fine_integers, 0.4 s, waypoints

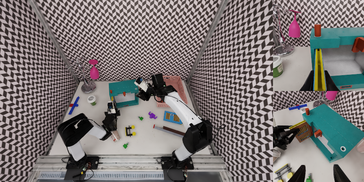R 371 -60 266, 38 72 -58, 89 -45 2, 48. L 357 134 152, 99 13 1, 13 -99 0, 14. Camera -119 -55 878, 64 1 -77, 0 -100 -1
37110,-6008,26589,-20808,-12907,-10808,4777,35690,13401,15178,-21433,-1377,-21578,1378

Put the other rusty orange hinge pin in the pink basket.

39556,2802,26872,-19193,-11118,-13475,4032,35672,13400,15173,-21433,-1381,-21577,0
